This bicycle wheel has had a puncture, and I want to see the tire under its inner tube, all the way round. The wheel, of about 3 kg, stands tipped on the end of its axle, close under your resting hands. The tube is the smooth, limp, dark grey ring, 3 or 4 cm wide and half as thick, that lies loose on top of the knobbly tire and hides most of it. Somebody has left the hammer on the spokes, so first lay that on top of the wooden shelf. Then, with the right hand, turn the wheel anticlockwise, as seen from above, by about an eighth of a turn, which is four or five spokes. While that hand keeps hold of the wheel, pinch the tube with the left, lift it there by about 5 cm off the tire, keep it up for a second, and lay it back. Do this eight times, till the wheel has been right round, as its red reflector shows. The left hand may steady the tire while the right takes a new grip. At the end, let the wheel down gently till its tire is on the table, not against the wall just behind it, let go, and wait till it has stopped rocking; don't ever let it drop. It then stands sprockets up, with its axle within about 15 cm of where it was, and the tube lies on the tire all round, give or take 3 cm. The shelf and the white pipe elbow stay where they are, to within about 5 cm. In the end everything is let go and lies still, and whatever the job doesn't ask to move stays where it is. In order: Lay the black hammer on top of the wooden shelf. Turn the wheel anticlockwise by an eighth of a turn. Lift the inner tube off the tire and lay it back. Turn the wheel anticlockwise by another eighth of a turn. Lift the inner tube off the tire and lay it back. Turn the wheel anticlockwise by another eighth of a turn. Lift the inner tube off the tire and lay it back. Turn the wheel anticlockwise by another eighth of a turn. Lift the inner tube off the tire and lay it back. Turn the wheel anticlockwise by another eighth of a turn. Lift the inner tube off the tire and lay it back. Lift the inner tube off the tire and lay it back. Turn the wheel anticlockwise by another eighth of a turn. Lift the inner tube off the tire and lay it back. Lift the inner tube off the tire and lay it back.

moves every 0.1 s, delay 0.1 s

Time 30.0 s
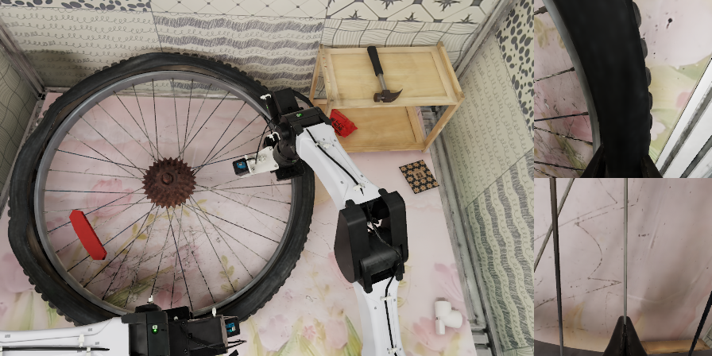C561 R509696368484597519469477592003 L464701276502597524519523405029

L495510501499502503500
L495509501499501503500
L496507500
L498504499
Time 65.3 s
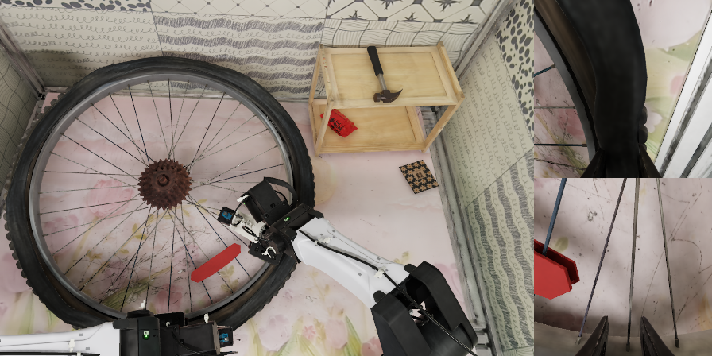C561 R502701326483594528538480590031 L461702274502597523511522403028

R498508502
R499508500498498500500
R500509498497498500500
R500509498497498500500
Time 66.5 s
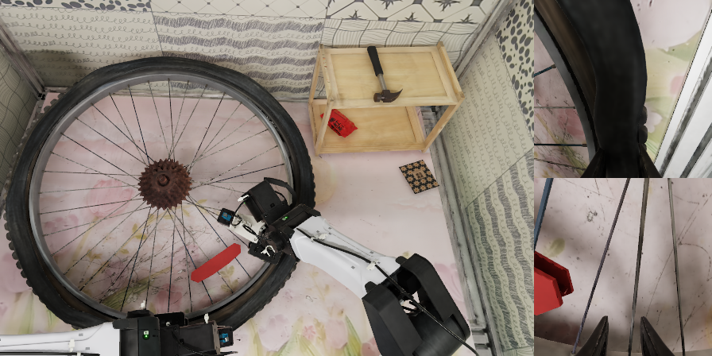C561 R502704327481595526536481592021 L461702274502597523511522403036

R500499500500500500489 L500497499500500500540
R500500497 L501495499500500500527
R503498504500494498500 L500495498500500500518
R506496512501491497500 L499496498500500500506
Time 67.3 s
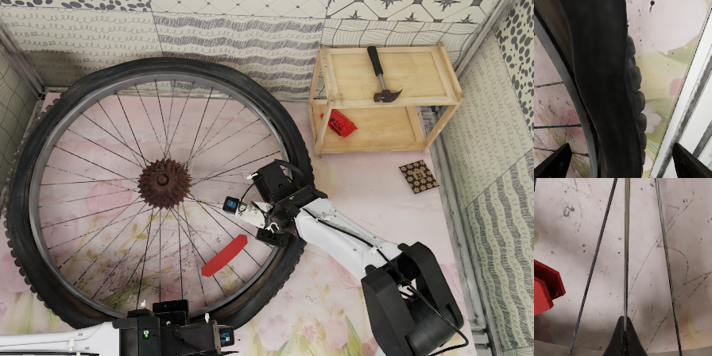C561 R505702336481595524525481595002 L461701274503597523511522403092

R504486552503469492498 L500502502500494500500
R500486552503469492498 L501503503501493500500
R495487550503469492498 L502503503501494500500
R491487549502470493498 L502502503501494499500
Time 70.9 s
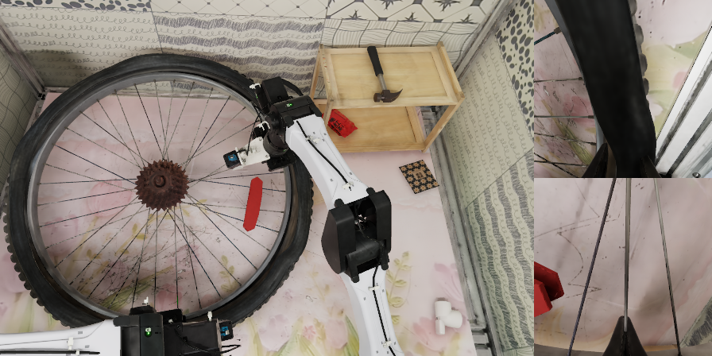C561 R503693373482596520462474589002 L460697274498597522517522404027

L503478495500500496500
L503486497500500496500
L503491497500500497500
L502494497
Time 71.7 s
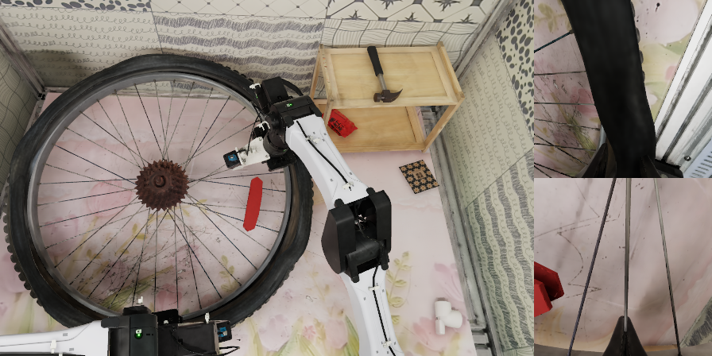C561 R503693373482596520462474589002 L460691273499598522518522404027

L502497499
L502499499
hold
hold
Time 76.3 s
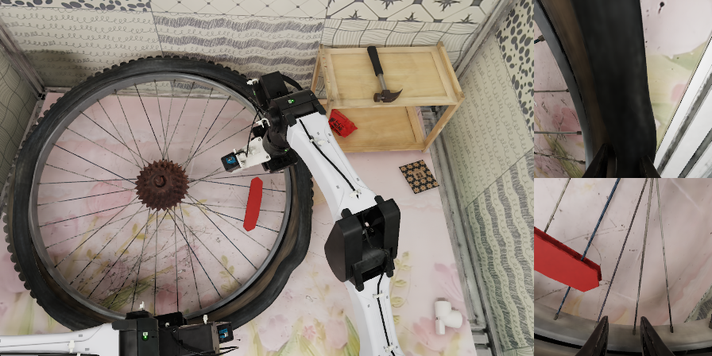C561 R503681364482597518461476589031 L461703274504597523519521404027

R500493434495557512500
R492505435499561514500
R481506445505563516500
R475509462508561517500
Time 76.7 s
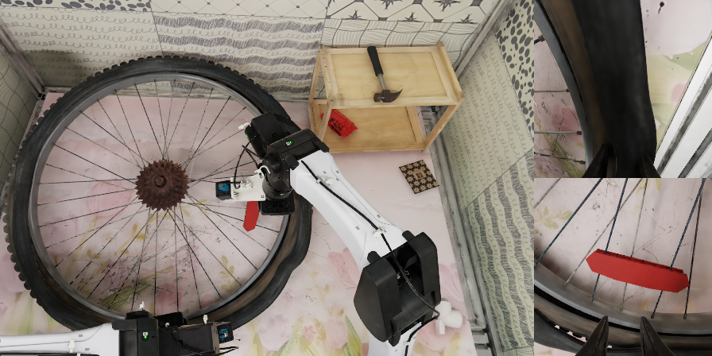C561 R504682336488598512498487599031 L461703274504597523519521404027

R475513472508558517500
R481513487508550515500
R486511498508542514500
R490501510508533513500
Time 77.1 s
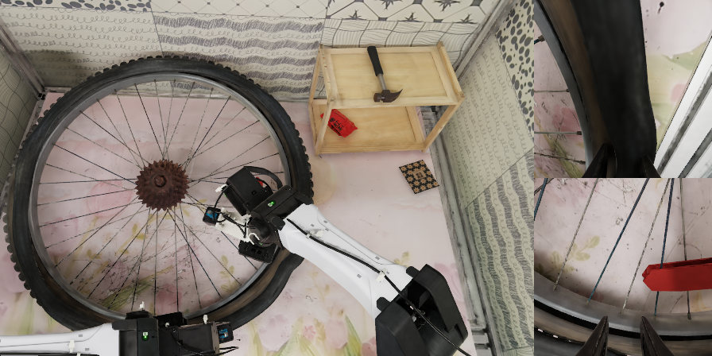C561 R498690320489598518533486593031 L461703274504597523519521404027

R492493514508526512500
R492488515508520511500
R493488513507517510500
R494489511506516509500
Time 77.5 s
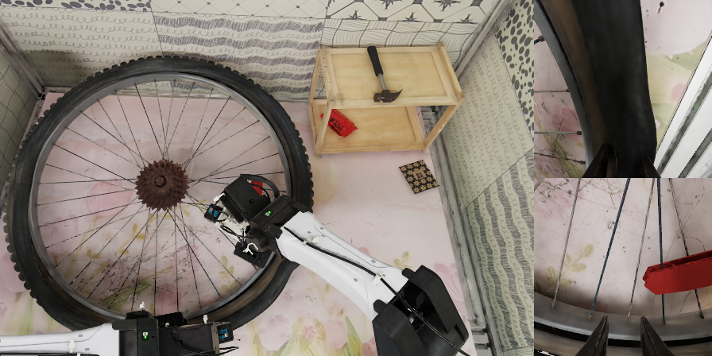C561 R498692321489597522545485588031 L461703274504597523519521404027

R495490510506515509500
R495491508505514508500
R496494506503512506500
R496497504501509504500
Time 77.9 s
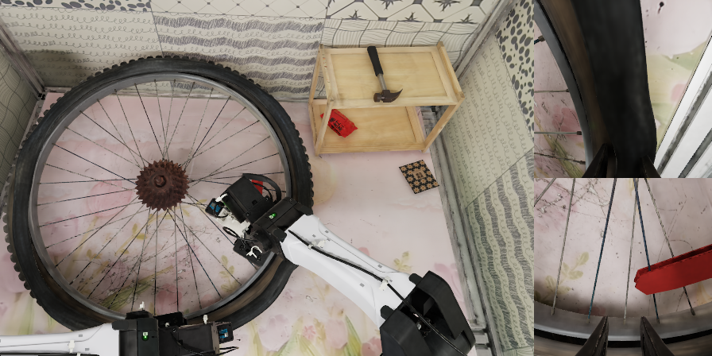C561 R497690322486595528551483585031 L461703274504597523519521404027

R498500502499507503500
R499501500499505502500
R500501500499503501500
hold
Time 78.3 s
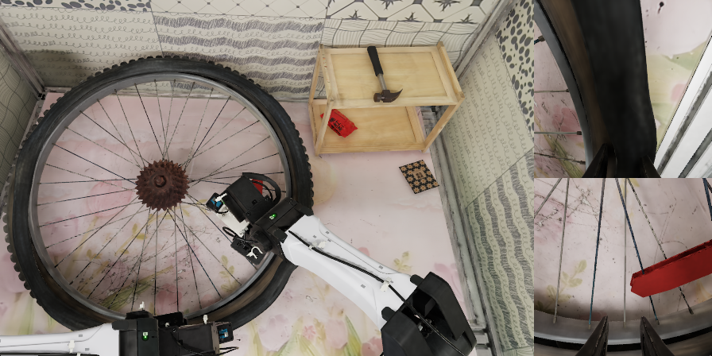C561 R496689323485594529557484581031 L461703274504597523519521404027

hold
hold
R503515500
R506529501
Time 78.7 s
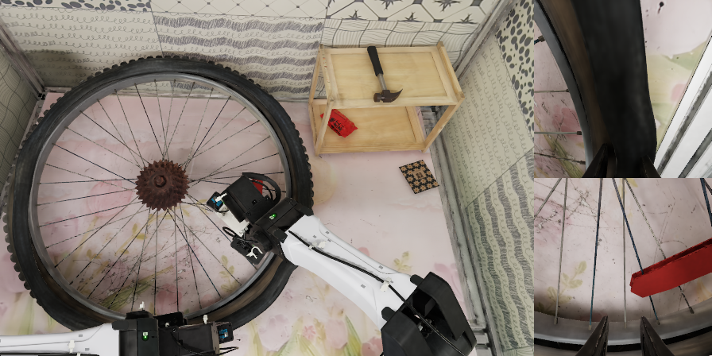C561 R496690323485594530558484580031 L461703274504597523519521404027

R508538502
R506538504
R502531508
R501526509
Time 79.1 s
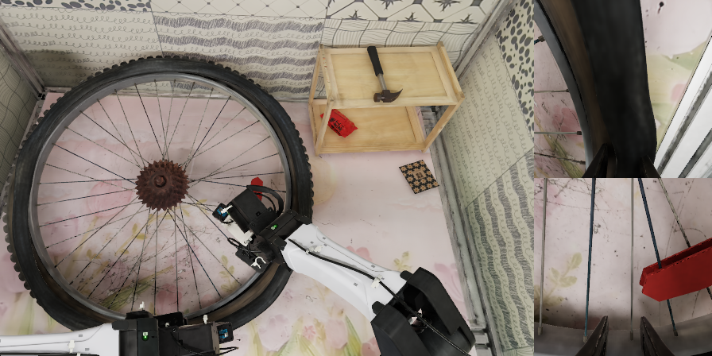C561 R499700322486595528558484580031 L461703274504597523519521404027

R499517508
R499511507
R500507505
R501508503
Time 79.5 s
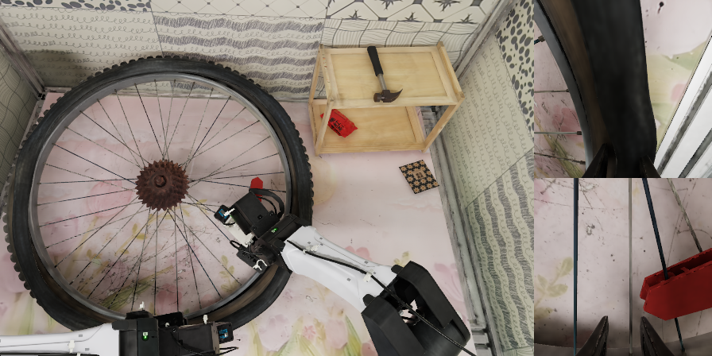C561 R499703323485594531558483580031 L461703274504597523519521404027

R502508501
R503508501
R503507500
R501505499
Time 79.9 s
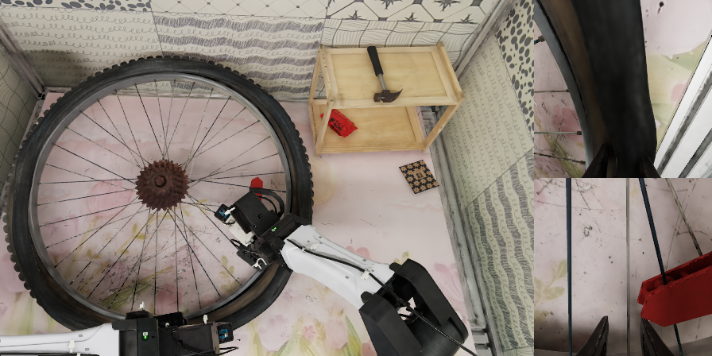C561 R499704324485594530557483580031 L461703274504597523519521404027

R500502499
hold
hold
hold
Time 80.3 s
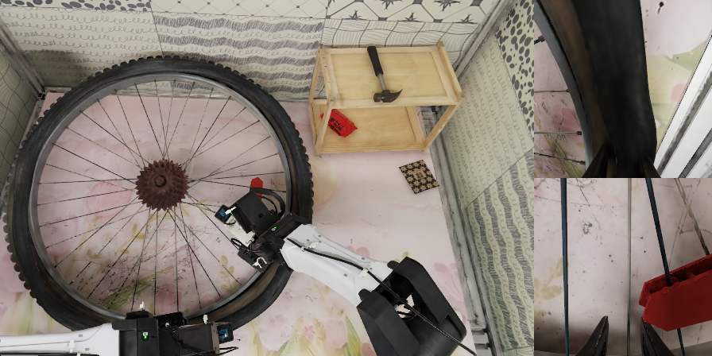C561 R499705324485594529557484581031 L461703274504597523519521404027

R500500499500500501468 L500499499500499500540
R500500500500500501468 L500496499500499500540
R500500500500500500488 L500493500501499500540
R499500498 L509485501502499496528
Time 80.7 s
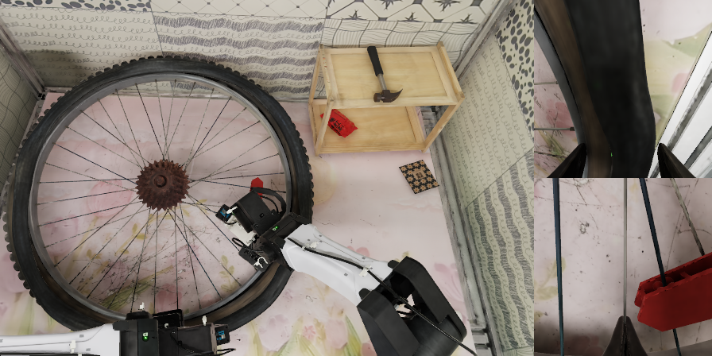C561 R499705324485594530557483581003 L458704273500598521518521404070

R502498505499496500500 L513485502502499494519
R506496513500492499500 L516485503502499493506
R511493527500485497498 L519486504503499491500
R514489539501478494498 L520486505503500491500
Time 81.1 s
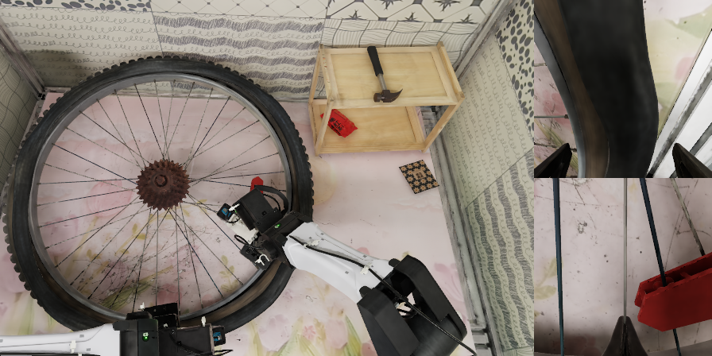C561 R500705326484594529554484582003 L456704273496598520517521404092

R514486549502473493498 L520487506503500491500
R512484555504470492498 L520488507503501492500
R507484559505468491498 L519489507503501492500
R503483560506467492498 L518490506502502493500
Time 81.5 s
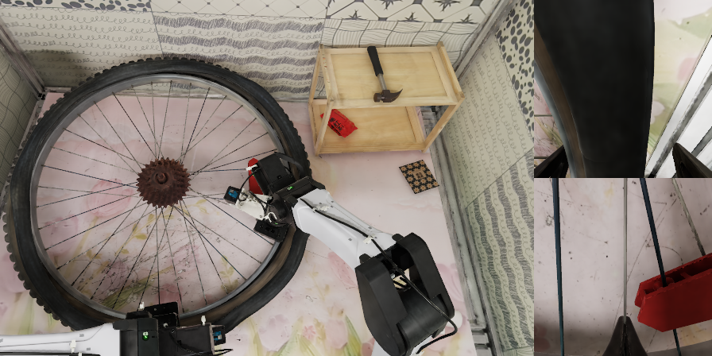C561 R505702340482596522533485593003 L456704273496598521516521404092

R497483558506468492498 L518491506502502493500
R494484556505469493498 L518491506502502494500
R491487547504474494498 L518492506502501493500
R490489539502478495498 L519491505502501493500
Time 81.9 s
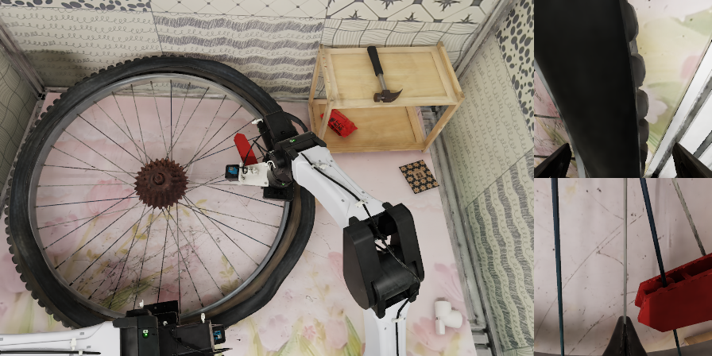C561 R506697359484596521500479598003 L456704274495598521514521403092

R491493525501485497498 L519491505502501492500
R494496515499490498498 L519491504502500492500
R496499505498495499497 L519490504502500492500
R497501501497498500498 L518491504502500493500
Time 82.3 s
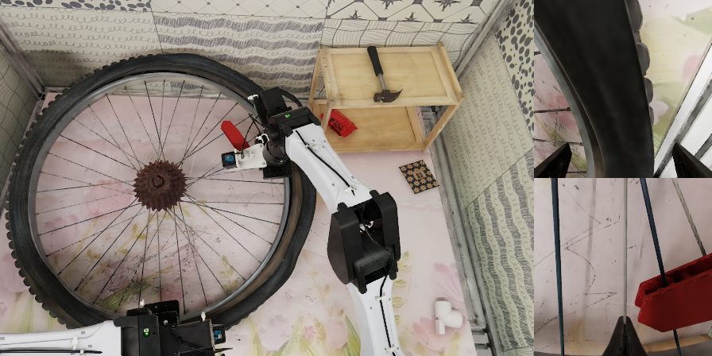C561 R504695369484596521482476595003 L456704274496598521514521403092

R498502498 L516492503502500494500
R498502497 L510495502501500496500
R498502497 L504498501
R498502497
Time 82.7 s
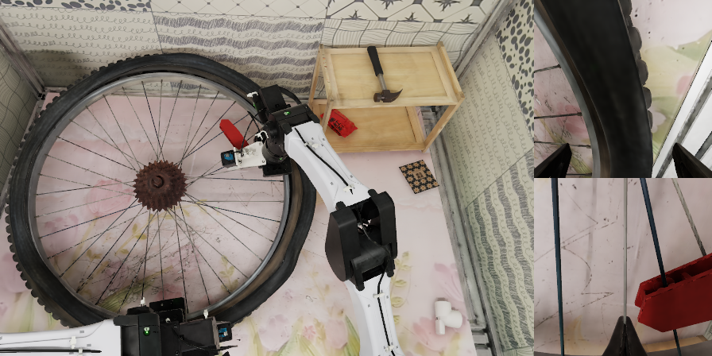C561 R503694370484596521481476595003 L460703275501598522515522404092

R498502497
R498502497
R498502497
R499501497
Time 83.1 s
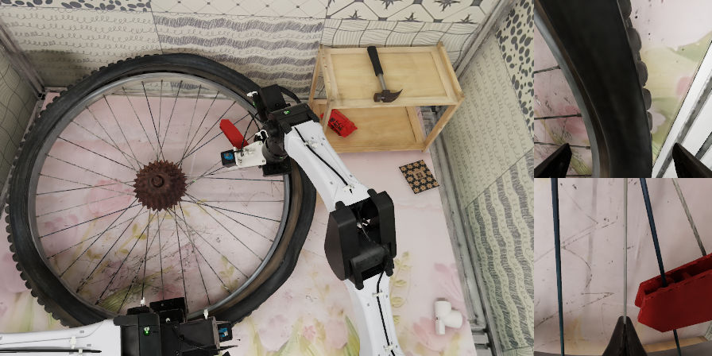C561 R503695370484597520481477595003 L460703275501598522515522404092

R499501498
R500500498
hold
hold
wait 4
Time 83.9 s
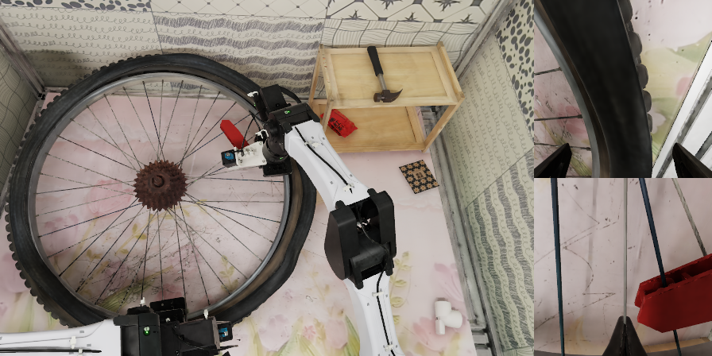C561 R504695369484597519482478596003 L460702275501598522515522404092

hold
hold
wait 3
R499500501 L501500500500499500460
R500499502 L502501500499498499460
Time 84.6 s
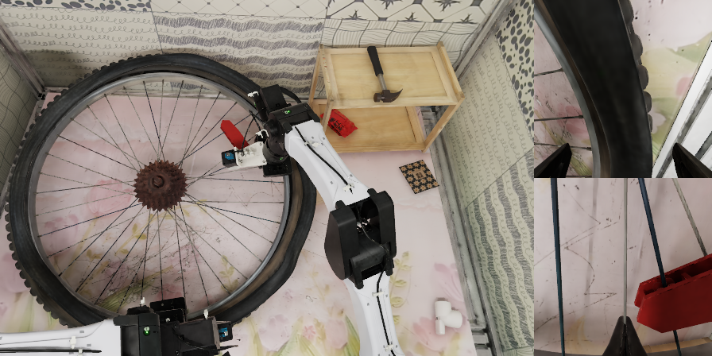C561 R504695369484597519482478596003 L460702275501598522515522404084

R500499502 L501501500499498500460
R499500502 L500501500500499500469
R499500502 L500502500500499500478
R499500502 L500502499499499500493
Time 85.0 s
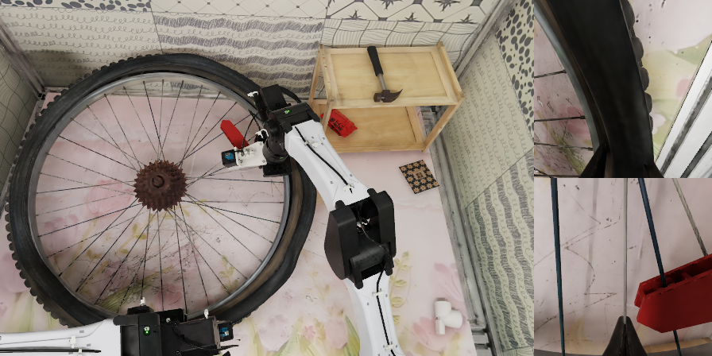C561 R504695369484597519482479596003 L461702275502597522515522404029

R499499502 L498502499499499501495
R499499502 L497502499499498501495
R499500502 L494498497499499503495
R500500502 L491495496498499504505
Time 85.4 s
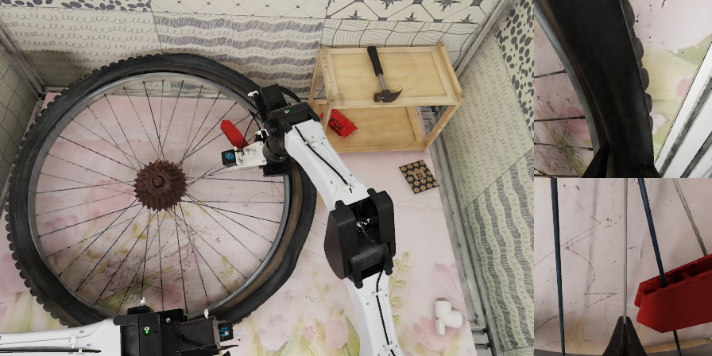C561 R504695369484597518482479596003 L461702275502597522515522404028

R500500502 L488487494498499505500
R499499502 L486480493498500505500
R500499502 L488474494499501503500
L490471494
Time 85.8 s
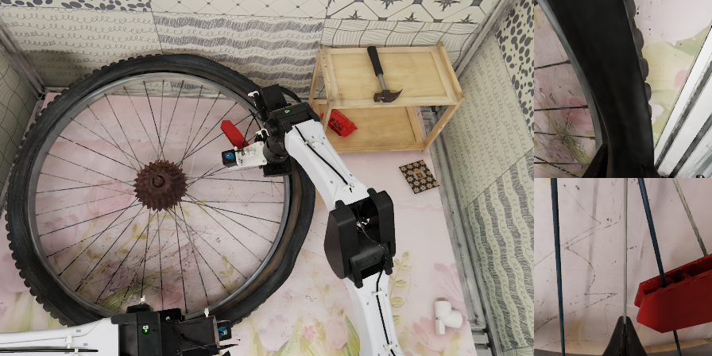C561 R504695369484597518482479596003 L459698275499598521516521403027

L495475496500501500500
L500480498501501498500
L499489499
L498493499
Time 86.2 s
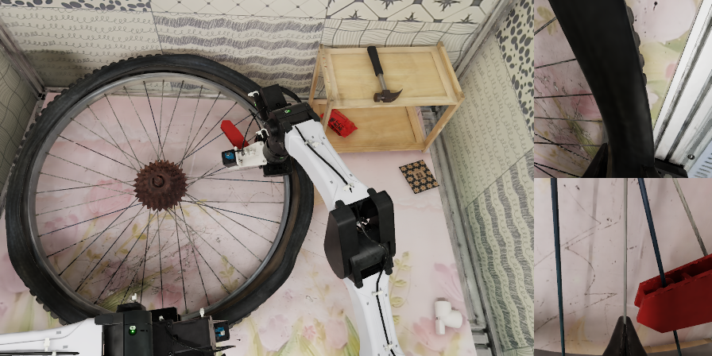C561 R504695369484597518482479596003 L459691274501598521515521403027

L498496499
L498496499
L498496499
L499496500
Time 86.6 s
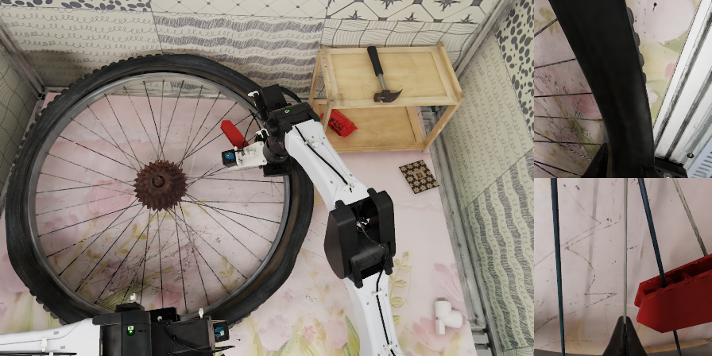C561 R504695369484597518482479596003 L459691274501598521515521403027

L499497500
L500498500
hold
hold
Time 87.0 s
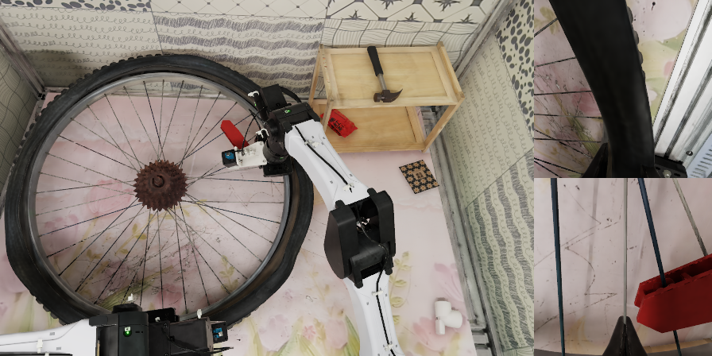C561 R504695369484597518482479596003 L459690273501598521515521403027

hold
L500506502
L499512502
L499520502
L497528502
L497528502
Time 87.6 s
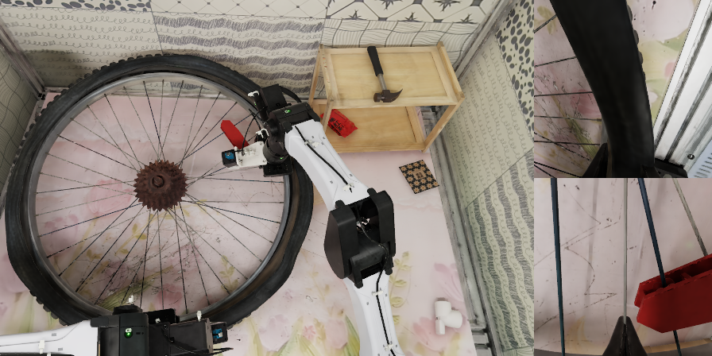C561 R504695369484597518482479596003 L459692273502598522515521403027

L498526502
L499520503
L500518503
L499516503
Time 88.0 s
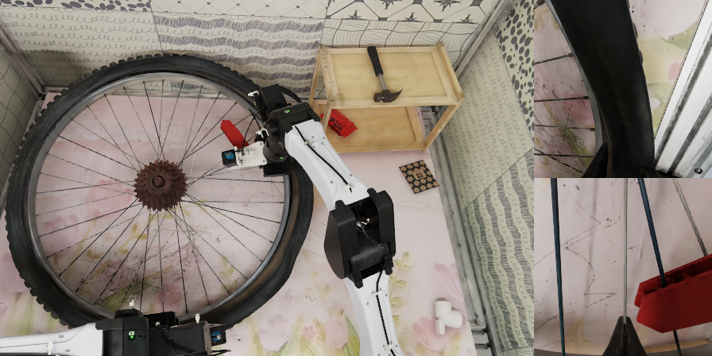C561 R504695369484597518482479596003 L458698273502597522515522403027

L498516502
L498515502
L498514502
L498515502
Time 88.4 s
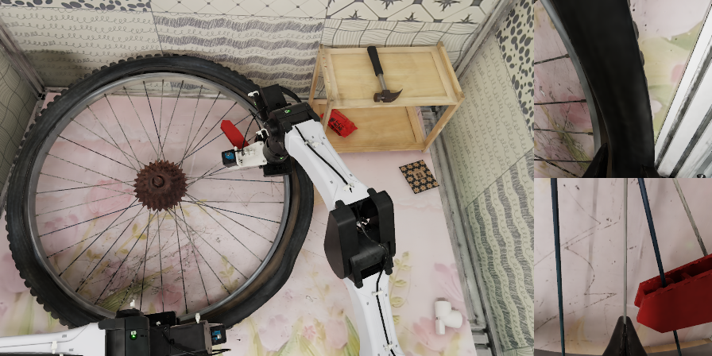C561 R504695369484597518482479596003 L458699274502597522515522404027

L498515503
L498513502
L498512502
L498510501
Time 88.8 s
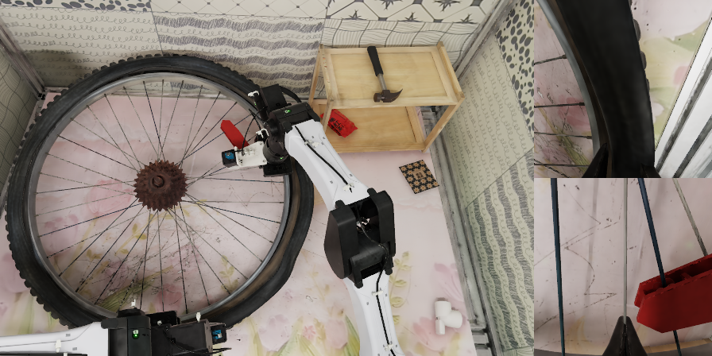C561 R504695369484597518482479596003 L458701274502597522515522404027

L498510501
L498510501
L498510501
L498509501
L498505500
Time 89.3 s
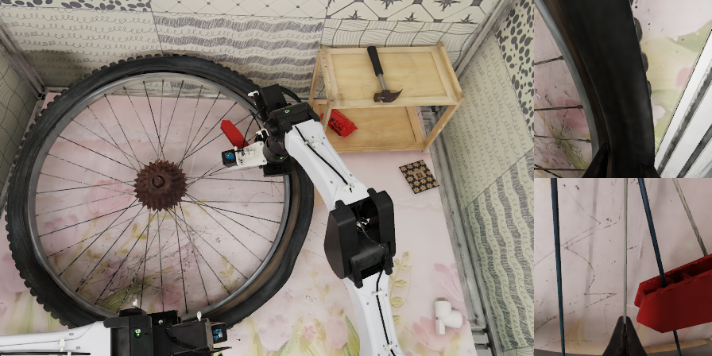C561 R504695369484597518482479596003 L458702275502597522515522404027

L498504499
L497504499
L497503498
L497503498
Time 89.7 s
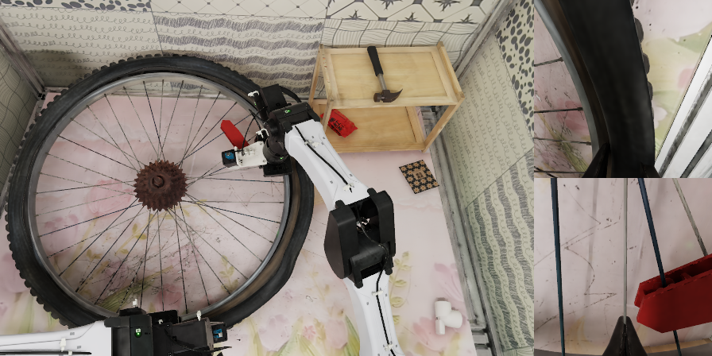C561 R504695369484597518482479596003 L458702275502597523515522404027

L497503499
L497503498
L497502498
L497502498
L497502498
L497502498
L498502499
L498502499
L498502499
L498502498
R500498499501499499530 L499501499
R500496499501499499530 L500501500500500500500
R500480495501500499520
R500465490
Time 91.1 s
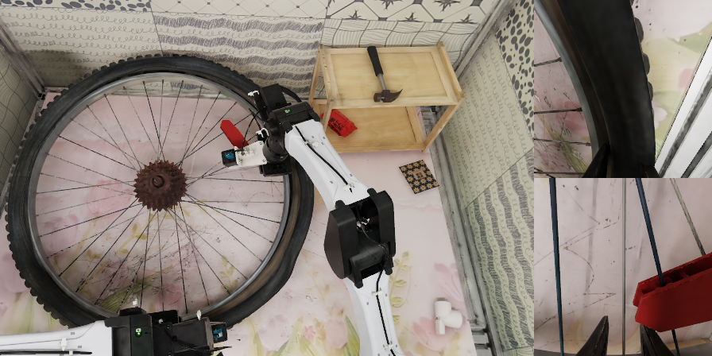C561 R503694370483597519482478596031 L458703275502597522515522404027

R500453481500500500500
R500450471498501499500
R502458454496510501500
R502462443497519504500
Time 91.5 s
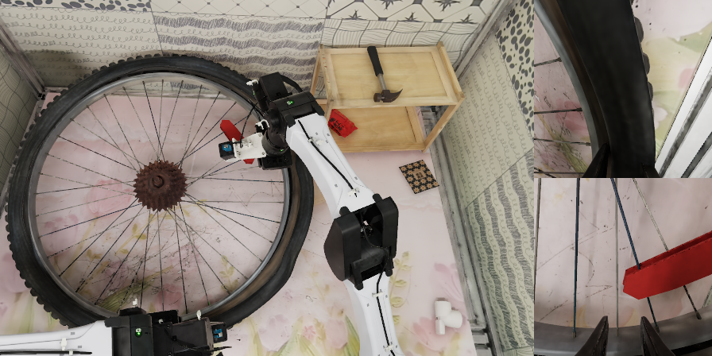C561 R502684368482596521483476596031 L458703275502597522515522404027

R501478426497531507500
R496490424499540509500
R487505428501546510500
R480513435502551511500
